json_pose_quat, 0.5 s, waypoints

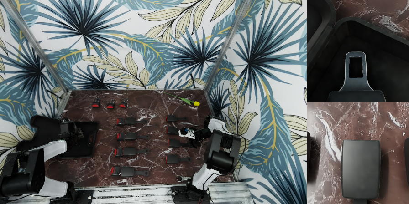R 265 -302 72, 5 65 -76, 100 -8 0, 66. L 350 379 34, 60 30 -74, 47 -88 2, 53. Camera -74 -72 894, 61 -6 -79, -4 -100 4
{"right": {"position": [0.265, -0.302, 0.072], "rotation": [0.238, -0.687, -0.637, -0.256], "gripper": 0.066}, "left": {"position": [0.350, 0.379, 0.034], "rotation": [0.076, -0.905, -0.232, -0.349], "gripper": 0.053}}

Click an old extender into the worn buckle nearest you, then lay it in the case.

{"right": {"rotation": [0.237, -0.687, -0.637, -0.256]}, "left": {"position": [0.350, 0.380, 0.032], "gripper": 0.066}}
